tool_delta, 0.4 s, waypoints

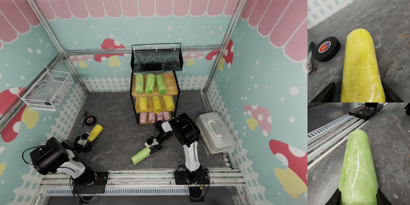R -55 873 302, -72 46 -53, -59 1 81, 40. L -484 868 392, 23 44 87, 85 35 -40, 69. Camera 893, -1 77 64, 100 2 0

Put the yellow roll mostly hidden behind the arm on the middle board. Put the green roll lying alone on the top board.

R500501501500499500460 L499500501500499500458
